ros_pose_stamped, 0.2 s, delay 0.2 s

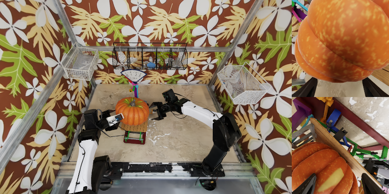R 314 28 165, 7 75 -66, -87 -28 -41, 75. L 265 254 203, 72 -46 -53, -70 -39 -60, 75. Camera -118 66 881, 63 0 -78, 0 -100 0
right_pose: {position: {x: 0.3139, y: 0.0282, z: 0.1653}, orientation: {x: -0.780, y: 0.468, z: 0.182, w: 0.373}}
right_gripper: {position: 0.0747}
left_pose: {position: {x: 0.2651, y: 0.2543, z: 0.2029}, orientation: {x: -0.681, y: 0.548, z: -0.482, w: 0.054}}
left_gripper: {position: 0.0746}

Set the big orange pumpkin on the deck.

right_pose: {position: {x: 0.3169, y: 0.0339, z: 0.1732}, orientation: {x: -0.780, y: 0.456, z: 0.176, w: 0.391}}
right_gripper: {position: 0.0754}
left_pose: {position: {x: 0.2539, y: 0.2510, z: 0.1918}, orientation: {x: -0.695, y: 0.549, z: -0.462, w: 0.026}}
left_gripper: {position: 0.0751}
